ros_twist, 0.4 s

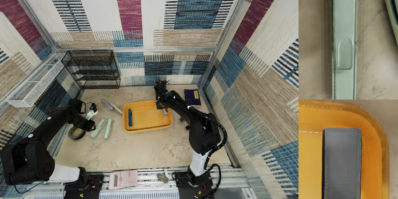R 433 -168 129, 47 -7 -88, 13 -98 14, 27. L 288 319 102, 14 -10 -98, -40 -92 4, 50. Camera -50 -65 794, 63 0 -78, -2 -100 -1

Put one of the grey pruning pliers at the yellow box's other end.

right_twist: {linear: {x: 0.005, y: 0.004, z: -0.108}, angular: {x: -0.01, y: 0.07, z: 0.00}}
right_gripper: {position: 0.000}
left_twist: {linear: {x: -0.044, y: 0.013, z: -0.130}, angular: {x: 0.00, y: 0.00, z: -0.01}}
left_gripper: {position: 0.050}
